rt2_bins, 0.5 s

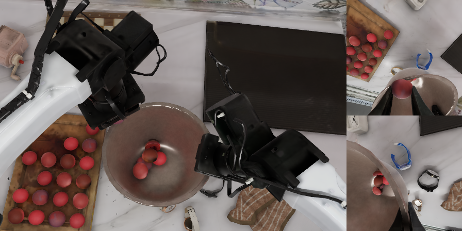R 232 -137 160, 30 26 -92, -18 -93 -32, 8. L 306 33 202, 10 -8 -99, 49 -86 12, 30. Camera -4 -7 863, 42 -9 -90, -4 -100 8

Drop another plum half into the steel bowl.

0 128 128 128 128 128 128 255 103 84 83 123 118 113 181
